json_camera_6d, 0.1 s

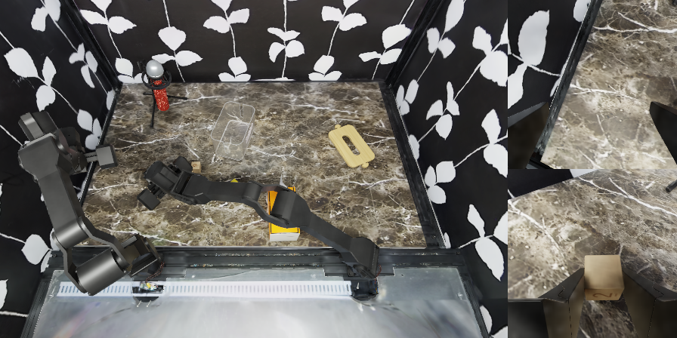R -318 31 918, -65 -16 74, 61 -70 38, 25. L -467 -9 767, -27 7 96, 93 -24 28, 86. Camera 859, -1 -49 -87
{"right": {"position": [-0.318, 0.031, 0.918], "rotation": [-0.454, -0.699, -0.553, 0.610, -0.696, 0.379], "gripper": 0.025}, "left": {"position": [-0.467, -0.009, 0.767], "rotation": [-0.245, -0.969, 0.002, 0.931, -0.235, 0.278], "gripper": 0.086}}

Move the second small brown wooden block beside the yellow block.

{"right": {"position": [-0.316, 0.029, 0.911], "rotation": [-0.455, -0.698, -0.553, 0.610, -0.696, 0.378], "gripper": 0.000}, "left": {"position": [-0.467, -0.009, 0.767], "rotation": [-0.245, -0.969, 0.001, 0.931, -0.235, 0.277], "gripper": 0.086}}
